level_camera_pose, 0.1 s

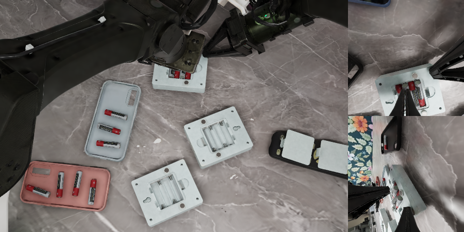R 44 686 388, -84 51 -17, 47 85 26, 0. L -14 670 374, 13 93 34, 93 0 -36, 5. Camera 723, -3 94 35, 100 3 0
R511671347416551483547585526000 L497668343513593534593500464005

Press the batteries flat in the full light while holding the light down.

R512677346419556482552582523000 L497670343512594532593500464003
